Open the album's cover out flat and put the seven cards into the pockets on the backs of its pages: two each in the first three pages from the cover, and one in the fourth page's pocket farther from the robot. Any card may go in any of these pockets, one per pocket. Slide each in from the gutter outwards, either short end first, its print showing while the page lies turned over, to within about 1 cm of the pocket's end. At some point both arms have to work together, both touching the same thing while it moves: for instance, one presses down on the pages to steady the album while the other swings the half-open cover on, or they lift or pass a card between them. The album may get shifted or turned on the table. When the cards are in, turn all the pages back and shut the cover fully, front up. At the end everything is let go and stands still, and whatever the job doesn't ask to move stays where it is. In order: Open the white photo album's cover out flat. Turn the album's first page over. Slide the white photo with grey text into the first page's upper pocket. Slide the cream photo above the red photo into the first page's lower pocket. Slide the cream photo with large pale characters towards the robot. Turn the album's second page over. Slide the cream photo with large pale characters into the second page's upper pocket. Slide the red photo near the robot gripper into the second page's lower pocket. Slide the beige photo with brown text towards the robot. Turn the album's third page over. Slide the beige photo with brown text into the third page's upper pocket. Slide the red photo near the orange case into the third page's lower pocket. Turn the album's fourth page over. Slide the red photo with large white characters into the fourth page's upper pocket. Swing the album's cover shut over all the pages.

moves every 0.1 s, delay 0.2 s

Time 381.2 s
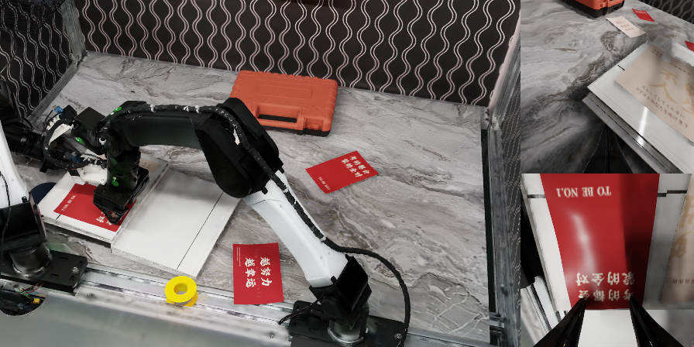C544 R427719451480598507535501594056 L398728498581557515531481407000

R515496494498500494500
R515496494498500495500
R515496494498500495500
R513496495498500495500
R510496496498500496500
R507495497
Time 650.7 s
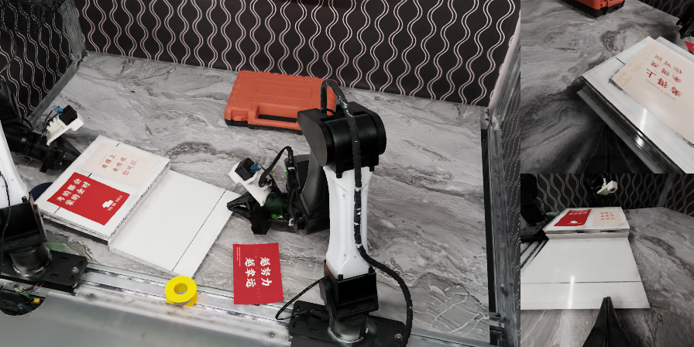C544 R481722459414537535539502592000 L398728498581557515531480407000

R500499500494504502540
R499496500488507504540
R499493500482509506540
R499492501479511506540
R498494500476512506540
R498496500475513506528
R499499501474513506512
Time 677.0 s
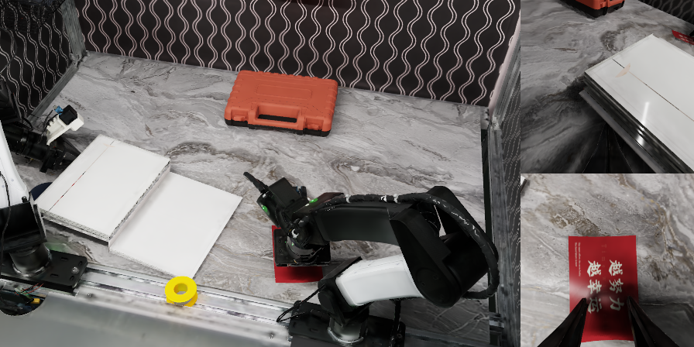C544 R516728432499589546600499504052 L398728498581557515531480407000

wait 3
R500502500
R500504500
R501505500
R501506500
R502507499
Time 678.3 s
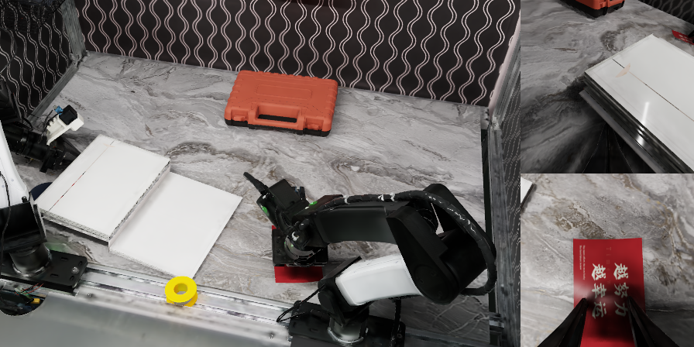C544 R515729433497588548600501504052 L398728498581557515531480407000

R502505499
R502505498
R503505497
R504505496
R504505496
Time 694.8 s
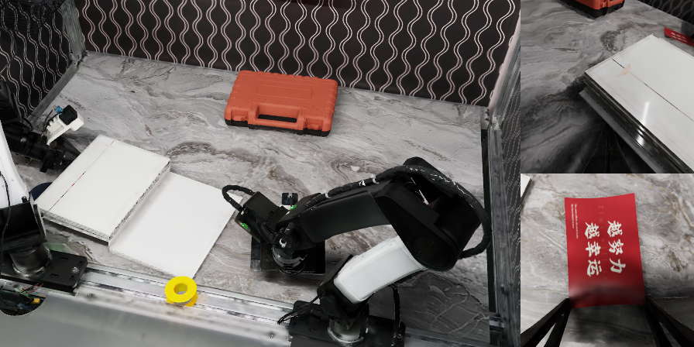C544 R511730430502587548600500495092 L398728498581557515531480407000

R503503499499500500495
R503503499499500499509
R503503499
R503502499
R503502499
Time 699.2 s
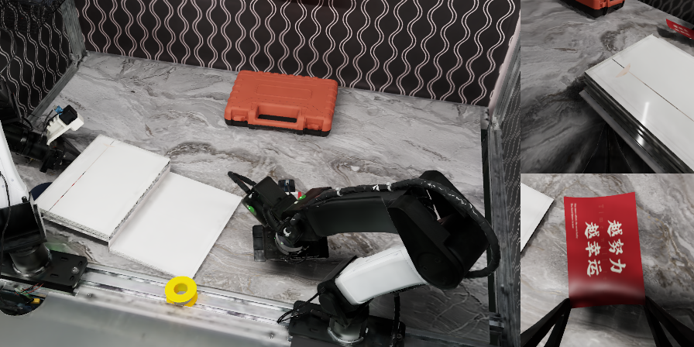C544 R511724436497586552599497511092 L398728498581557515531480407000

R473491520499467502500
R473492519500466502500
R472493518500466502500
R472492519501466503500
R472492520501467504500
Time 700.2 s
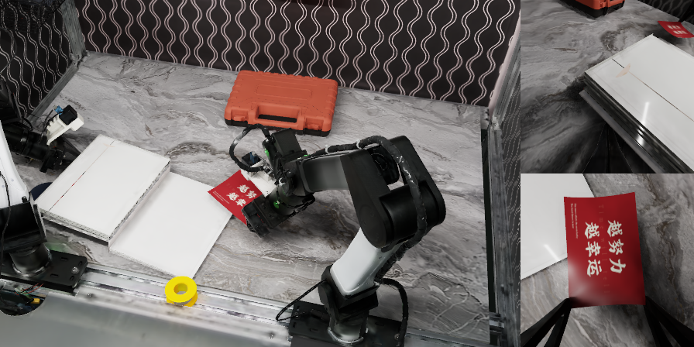C544 R500720453469587537572496570092 L398728498581557515531480407000

R476499513499468504500
R476501512499468504500
R477503511498468504500
R478505509497469504500
R479506507496469504500
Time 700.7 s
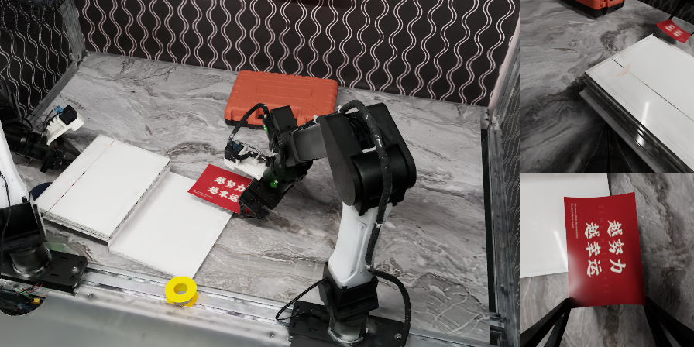C544 R494720463458587526544495590092 L398728498581557515531480407000

R484505500496477504500
R486505497495479504500
R487506495495481504500
R487506498494481504500
R489506496494485504500
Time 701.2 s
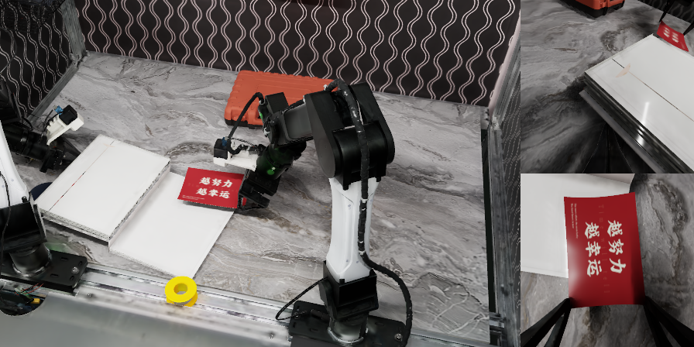C544 R489721469453587514518494598092 L398728498581557515531480407000

R491506493494488504500
R491507492494489505500
R491508493494490505500
R491509495494490505500
R491508494494491504500
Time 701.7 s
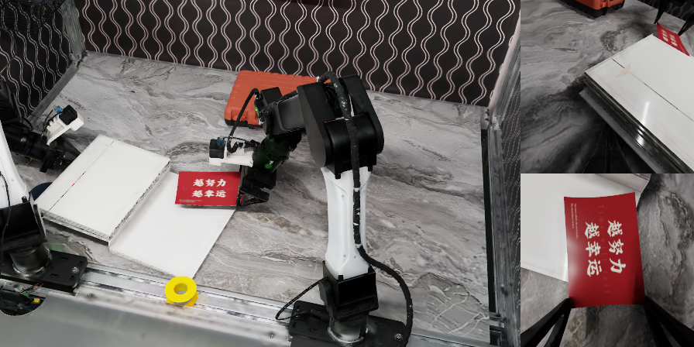C544 R487723473452587508504493600092 L398728498581557515531480407000

R492506493493493504500
R493504490493495505500
R494504489493496505500
R495504488493497505500
R495504489493498505500
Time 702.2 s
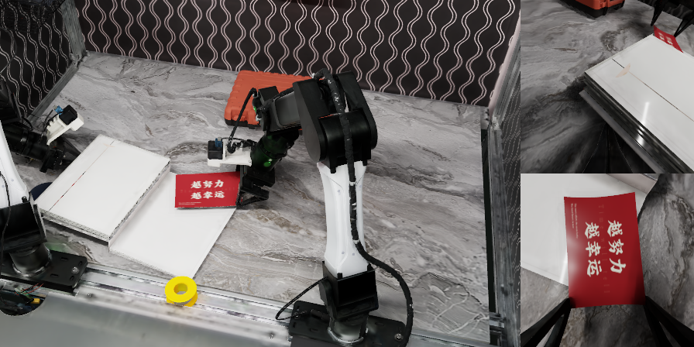C544 R486724474451587505497492600092 L398728498581557515531480407000

R495504489493499504500
R495503490494499504500
R496501493496499503500
R497499496497500502500
R499500498
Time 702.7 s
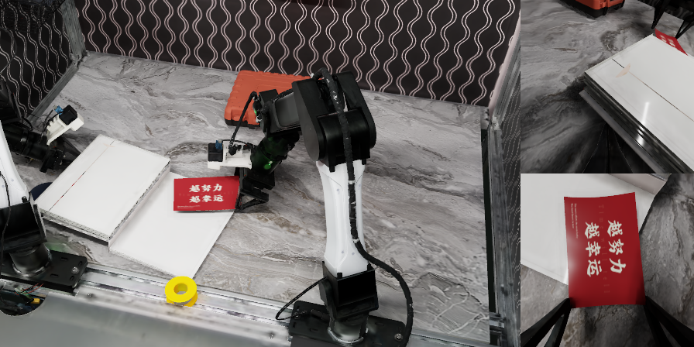C544 R485725472449586500496497600092 L398728498581557515531480407000

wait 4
R502502501
R504505500501501500500
R504506500
R504508499
R504510497500501501500
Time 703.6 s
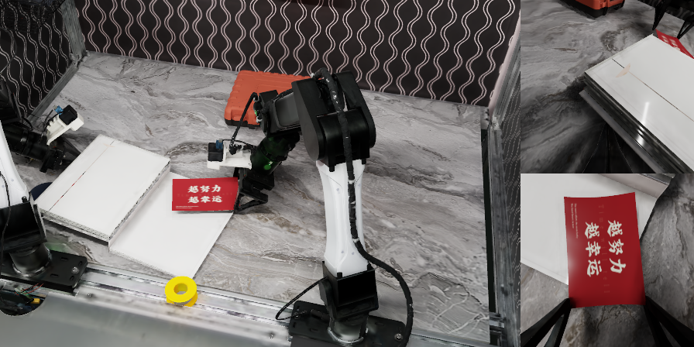C544 R485725472447585500497498600092 L398728498581557515531480407000

R503510496
R503510496
R501508497
R501507497
R501507497
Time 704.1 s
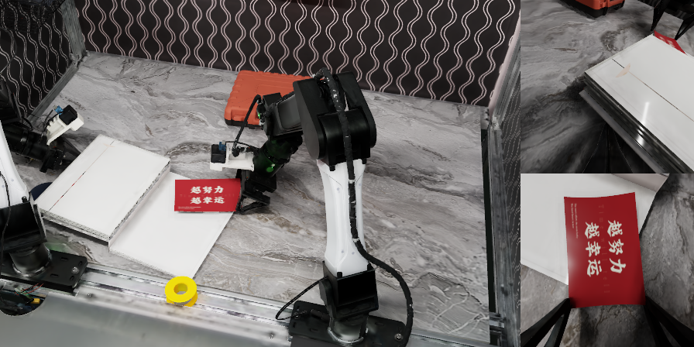C544 R486727472447585500498498600092 L398728498581557515531480407000

R501508496
R501508496
R501508495
R501508496
R501508495
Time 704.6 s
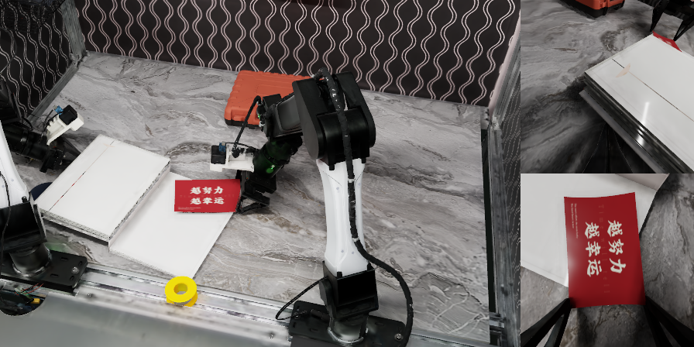C544 R486727472447585501498498600092 L398728498581557515531480407000

R501508495
R501508495
R501507496
R501507496
R501507495
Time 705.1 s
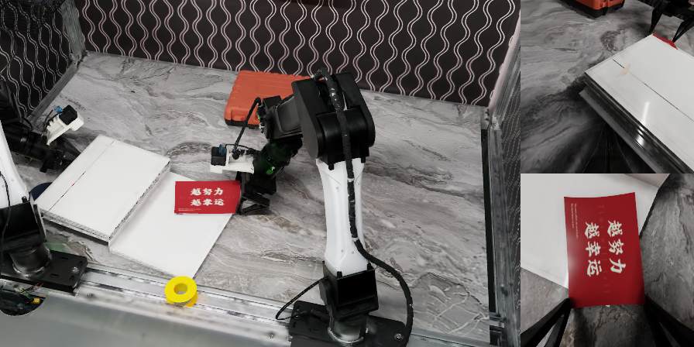C544 R486728472447585501498498600092 L398728498581557515531480407000

R502506495
R502506495
R502506495
R502506496
R500500500500500500500
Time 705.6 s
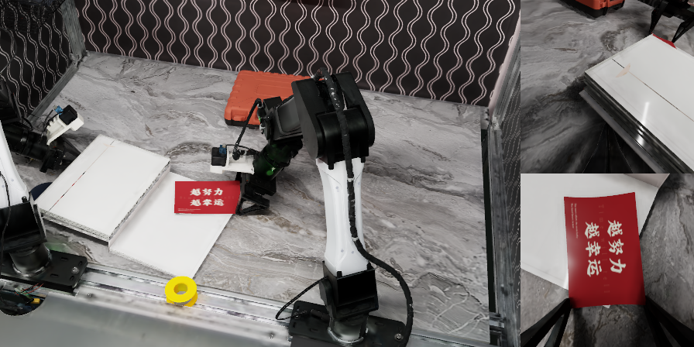C544 R486729472445584501498498600092 L398728498581557515531480407000

R500500500
hold
hold
R501500500500500500514
hold
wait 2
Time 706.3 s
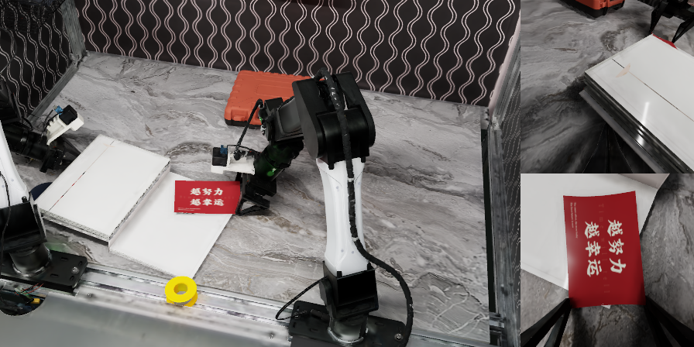C544 R486729472445583501498498600093 L398728498581557515531480407000

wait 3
R500501500
hold
R499502500499499499500
R499502500
R499503500
R499503501
R499503501
R499504501499499498500
R499503501
R499503501
R499503501
R499502501
R499502501
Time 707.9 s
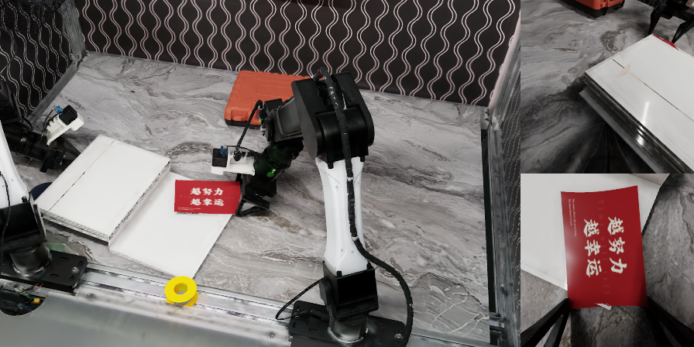C544 R486730472445584500498499600093 L398728498581557515531480407000

hold
hold
hold
hold
hold
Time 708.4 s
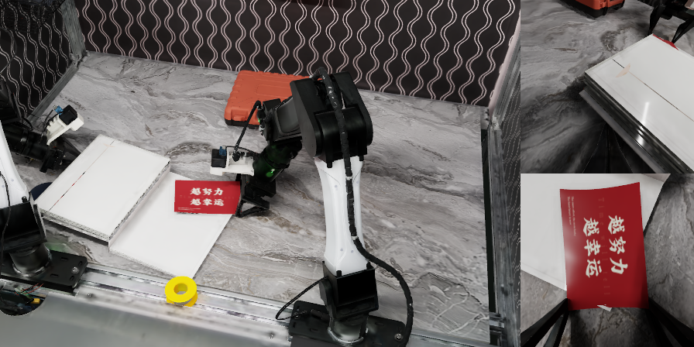C544 R486730472446584499497500600093 L398728498581557515531480407000

R500500501500499500495
R500500501500499500495
R500500501500500500495
R500500501500500500495
R500500501500500500495
R500500501500500500508
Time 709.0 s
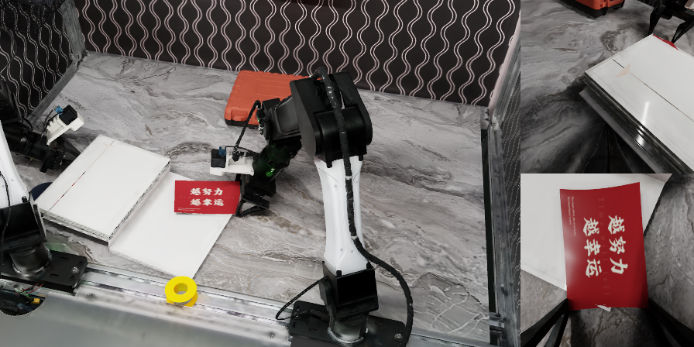C544 R485730472446584498496500600092 L398728498581557515531480407000

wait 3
R500496500
R500492500
R500482500500501500500
R499473500500502501500
R494464495500509499500
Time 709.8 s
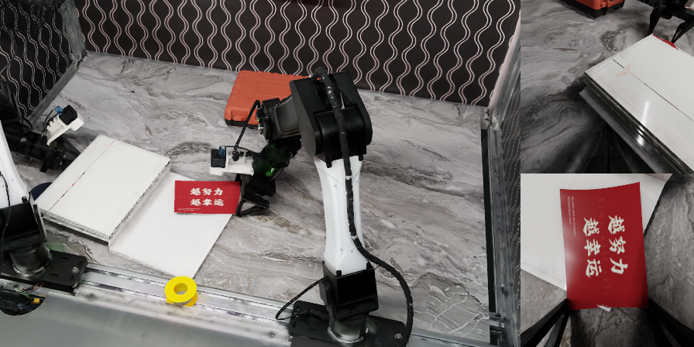C544 R486730472447585498496500600092 L398728498581557515531480407000

R488456490500515497500
R483453486500521494500
R482458482498525493500
R486467480495529492500
R489473479493532491500
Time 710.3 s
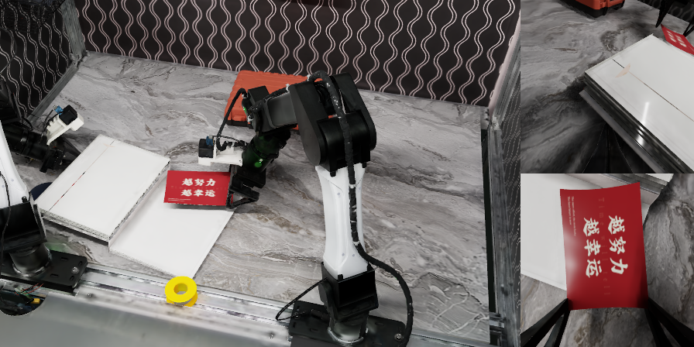C544 R479719469453588506508498600092 L398728498581557515531480407000

R492473481493532491500
R492471484495531492500
R496472493498523496500
R500475500500517500500
R504479503501511502500
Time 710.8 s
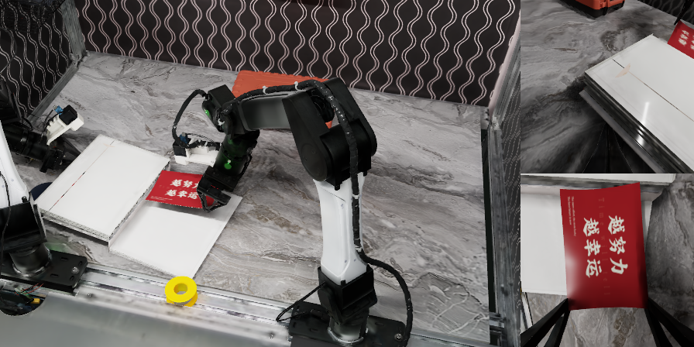C544 R473715460469595509536503593092 L398728498581557515531480407000

R503481503502507503500
R501480503503505504500
R500480504503504504500
R499482504503503504500
R499488503502501503500
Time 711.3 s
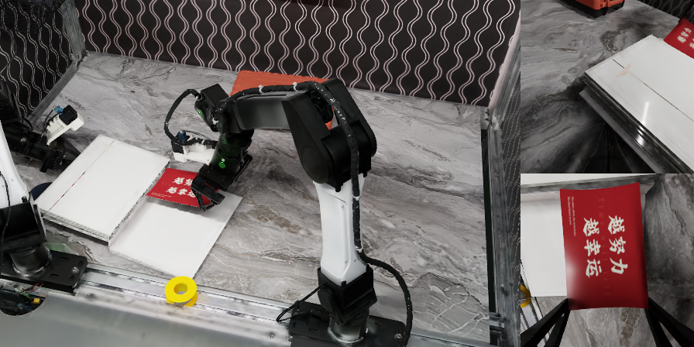C544 R474712460471595511543503590092 L398728498581557515531480407000

R500496501
hold
hold
hold
hold
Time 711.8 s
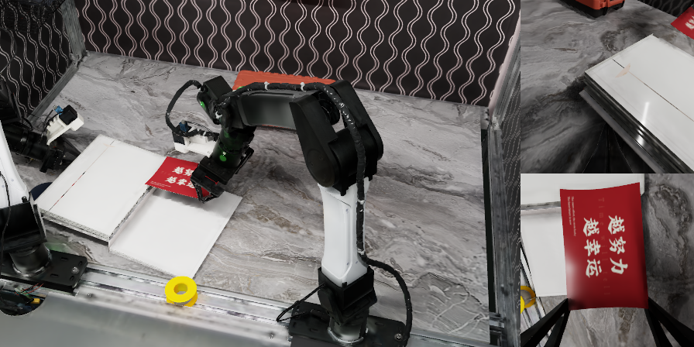C544 R474709461469594513545502589092 L398728498581557515531480407000

hold
R497504500
R495507502500499501500
R493509503501499502500
R492511504
R492513503
R493516502
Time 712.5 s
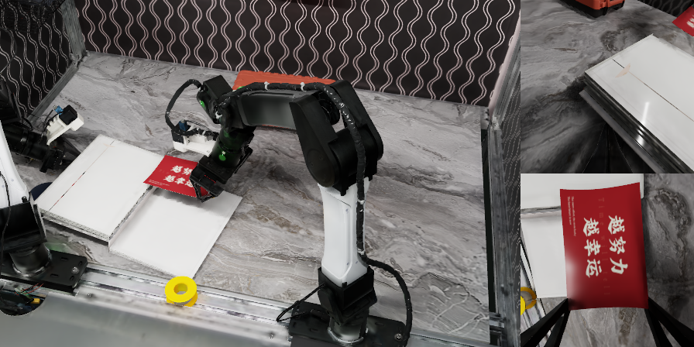C544 R473709462467593515544502590092 L398728498581557515531480407000

R493518502499500500500
R493519501
R494517500
R496515498
R497514497
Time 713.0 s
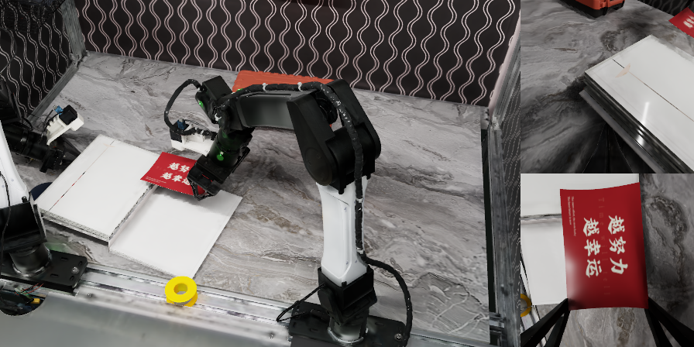C544 R471710464465592516545501589092 L398728498581557515531480407000

R497514496
R497515496497499499500
R497514496497499499500
R498513496
R499507497
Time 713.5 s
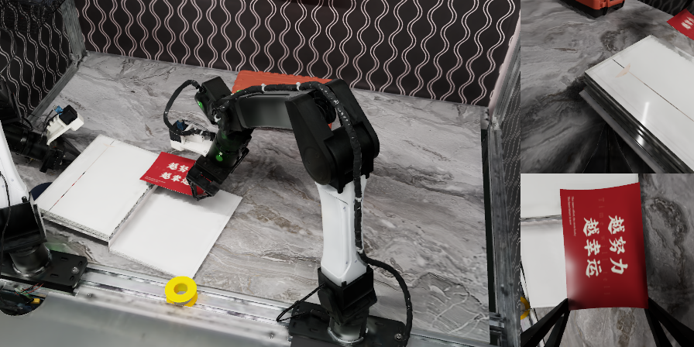C544 R471712464465593515544502590092 L398728498581557515531480407000

R499502499
hold
hold
hold
hold
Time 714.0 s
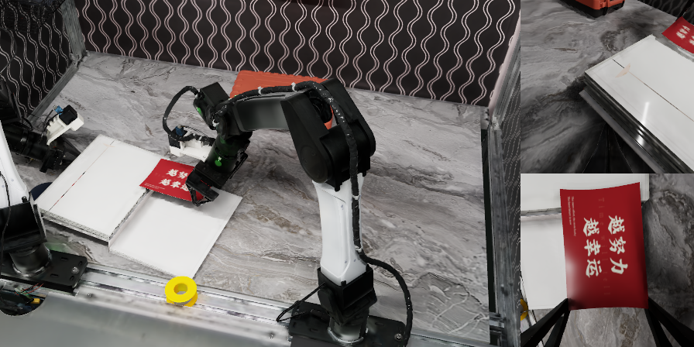C544 R470714463466593514544503590092 L398728498581557515531480407000

R500502500
R500503499499500499500
R500505499
R500506499499500497500
R500504500
hold
R502500502
R502499502
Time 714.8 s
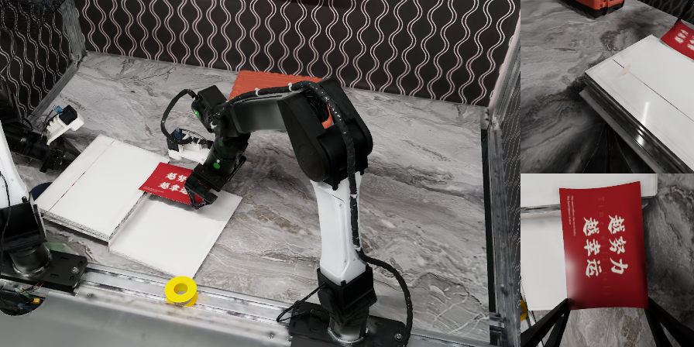C544 R470715463466593513544504590092 L398728498581557515531480407000

R502499502
R502499502
R502499502
R502499502
R501499501
R501500501
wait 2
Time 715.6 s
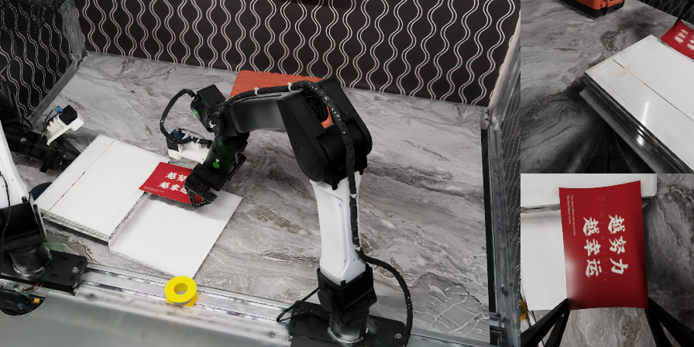C544 R470715463467594513544503590092 L398728498581557515531480407000

R500501501
R500502501
R499503501
R498503501
R497503502
R495503503
R493502503
R493502503
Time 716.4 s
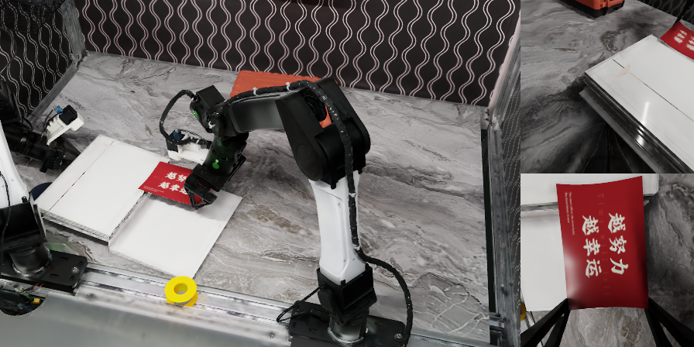C544 R469716463468594512544503590092 L398728498581557515531480407000

R492501503
R492501504
R491501504
R491501504
R491500504
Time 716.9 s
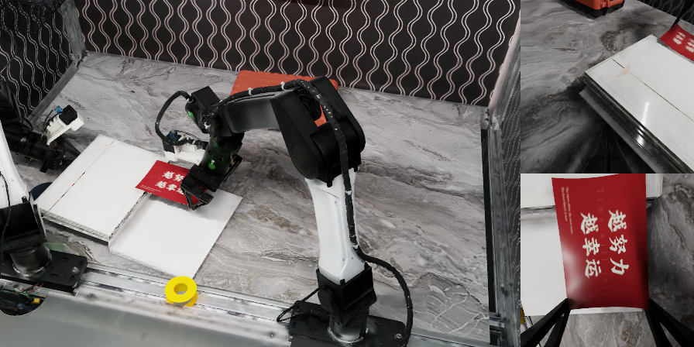C544 R468717464469594512544503590092 L398728498581557515531480407000

R490500504
R492499504501500503500
R492498504502500503500
R492496505502500504500
R492496505502500504500
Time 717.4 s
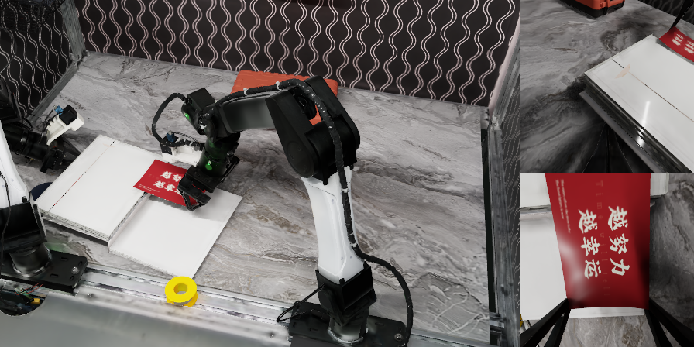C544 R467718464471595511544503590092 L398728498581557515531480407000

R492496505502500504500
R492496505502500504500
R492496505502500504500
R492496505502500504500
R493496505502500504500
R493496505502500504500
R493496504502500503500
R494496504502500503500
R494496503502500503500
R500500500500500500500
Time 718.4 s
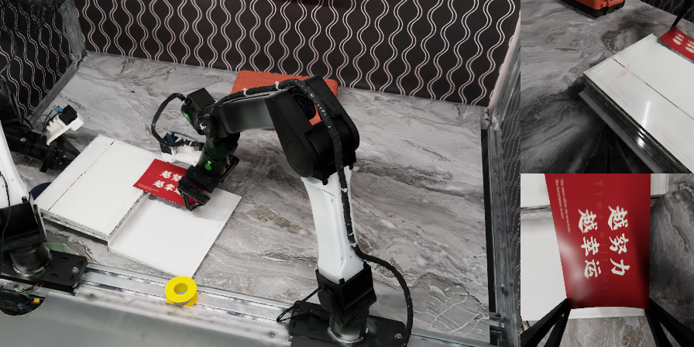C544 R467719464470595512544503590092 L397728498581557515531481407000

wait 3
R501500499
R502500499
R503499498
R504499498
R505498498499500498500
R506497497
R507496497498500497500
R507495497498500496500
R508494497498500495500
R509495496497500494500
R509495496497500494500
R510496496497500493500
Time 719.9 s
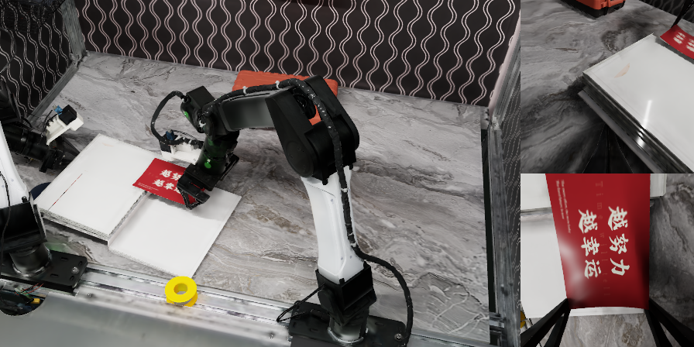C544 R467717464471595511545504589092 L397728498581557515531481407000

R510498496498500493500
R510500496498500494500
R510501496499500494500
R509501496499500495500
R509501496499499495500
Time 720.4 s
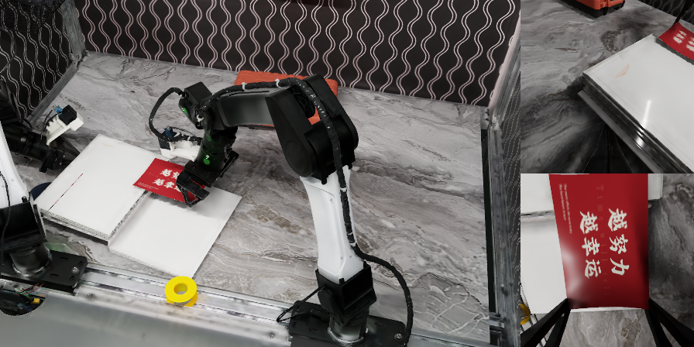C544 R467716464472596510545504589092 L398727498581557515531480407000

R509502495498499495500 L499501502
R509503495498499495500 L498501503
R509504493497499495500 L497501503
R509505493497499496500 L497501503
R508505493497499497500 L497501503
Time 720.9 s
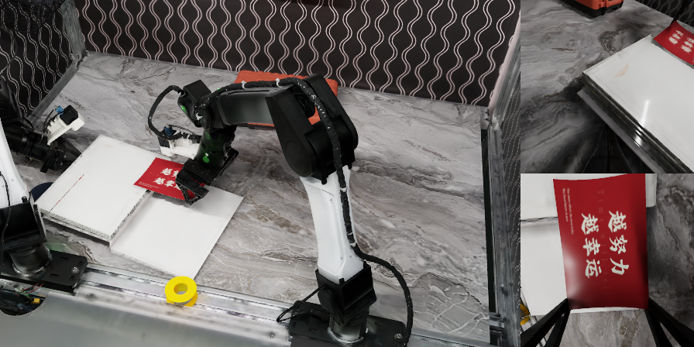C544 R467715465473596511545502589092 L398727497581557513530479407000

R506505494498499497500 L497501503
R506505494498499497500 L497501503
R506504495 L498501503
R504504496 L499501503
R503503497 L499501502
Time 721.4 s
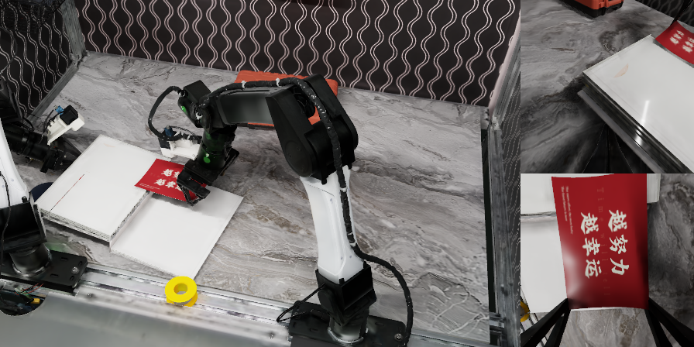C544 R468715464475596510544502590092 L398727497581557513530479407000

R502503498 L499501502
R501502499
hold
hold
hold
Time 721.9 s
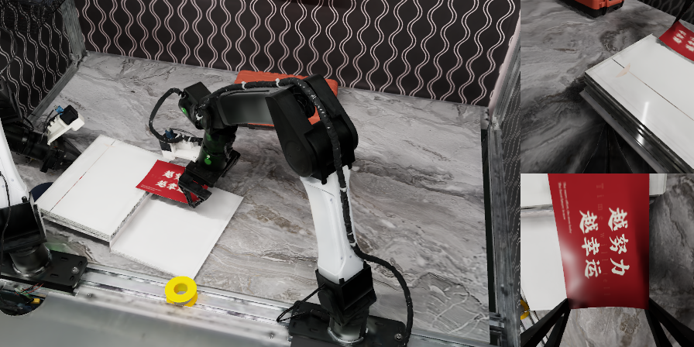C544 R468716464476597509544503590092 L398728498581557514530480407000

R499501500
R499502501499501499500
R497502501
R496502502
R494500503
R492498504
R491497505
R490497506
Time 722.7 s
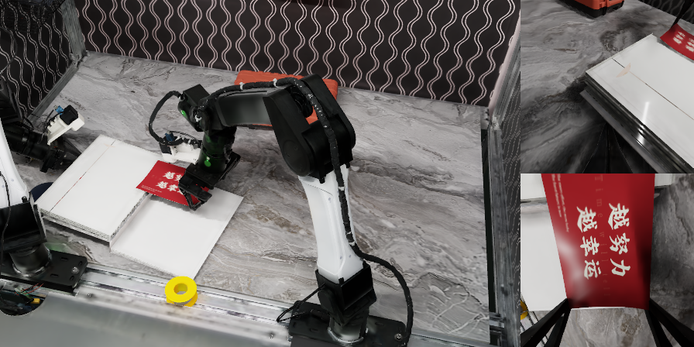C544 R468717463478597507544503590092 L398728498581557514530481407000

R489496507
R488496507
R488496507
R487496508
R488495508
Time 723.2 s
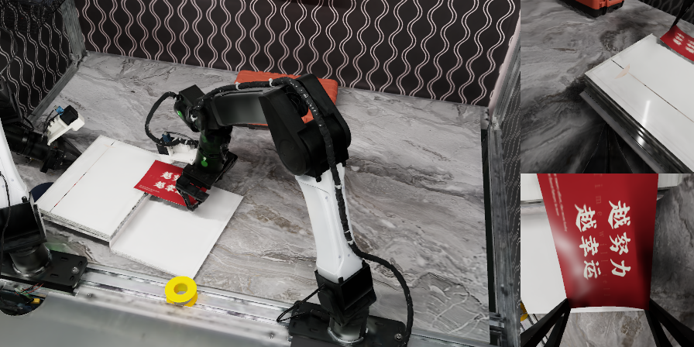C544 R467718464479598506544503590092 L398728498581557514530480407000

R489494508502501502500
R489494507502501503500
R489493507503501503500
R489494507503501503500
R489494508503501503500
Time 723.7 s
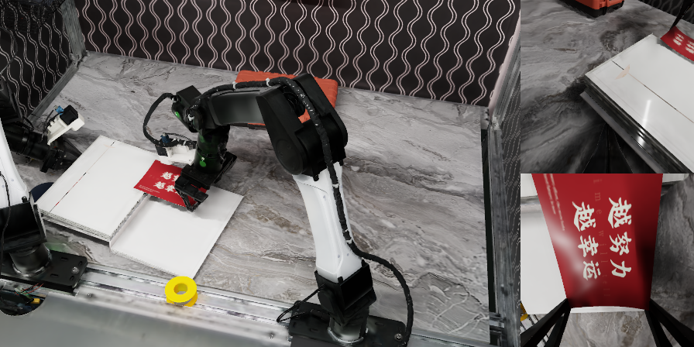C544 R467718464481598505544504590092 L398728498581557514530480407000

R490494508503500504500
R490494507503500504500
R491494507503500504500 L501500498
R491494507503500504500 L501500498
R492495507503500504500 L501500498
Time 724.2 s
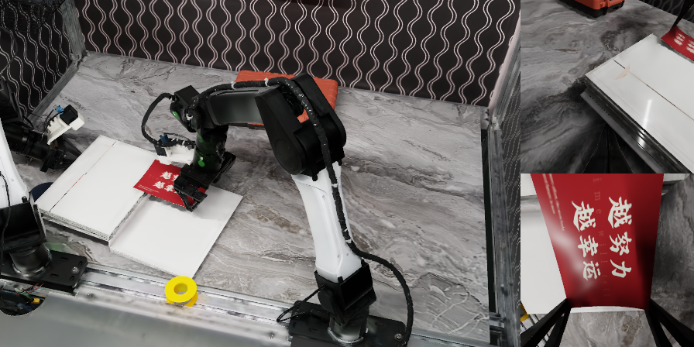C544 R467718464482598505545503589092 L398728498581557515530481407000

R492495506502500504500 L501500497
R500500500500500500500 L501500497
L501500497
L502500497
L502500497
R502500499 L502500497
R503499498 L502500497
R505499498 L502500497
R507499497 L501500497
R508499496 L501500497
R510498495 L501500497
R510497493499502499500 L501500498
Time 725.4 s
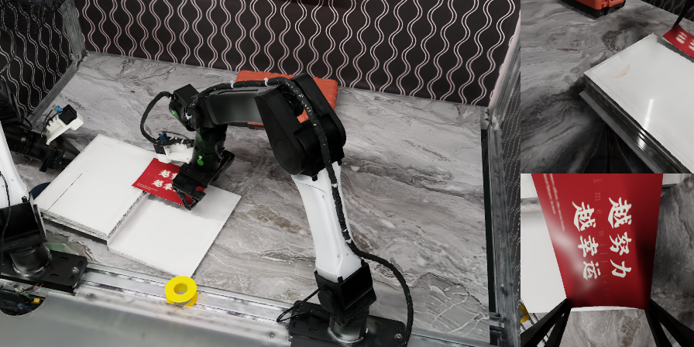C544 R466718464481598506545503589092 L397728499580557515531482407000

R511495491498504498500
R512493489497505496500
R512492487496507495500
R513491485496507494500
R514490484495507493500
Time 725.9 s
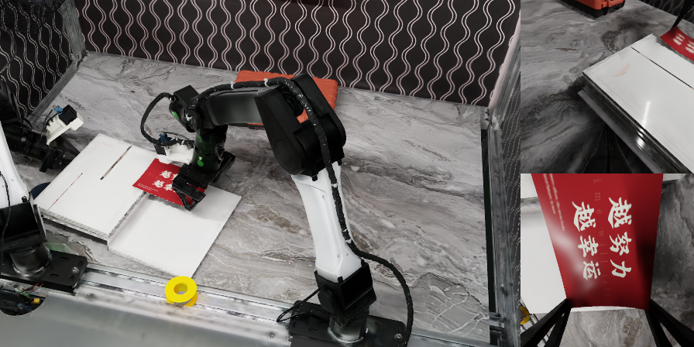C544 R466718464481598506547504588092 L397728498581557515531480407000

R516490484495507492500
R518490483495507491500 L499500503
R520492485495505492500 L499500503
R521494486496503492500 L499500503
R521495488496502493500 L499500503
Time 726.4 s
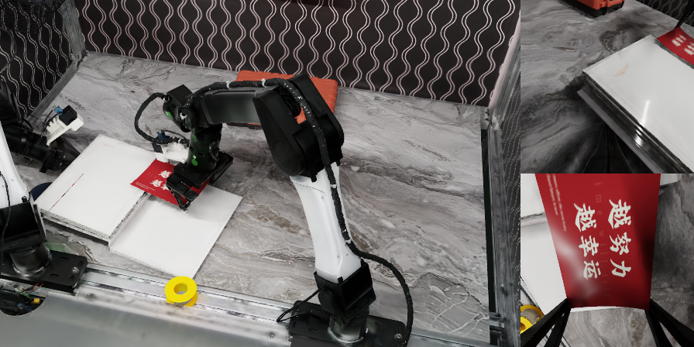C544 R465716462483598505554505584092 L398728497581557514531479407000

R520495489497501493500 L499500503
R520495488497501493500 L499500503
R520495489497500493500 L499500503
R518496489497500494500 L499500503
R515498490497500494500 L499500503
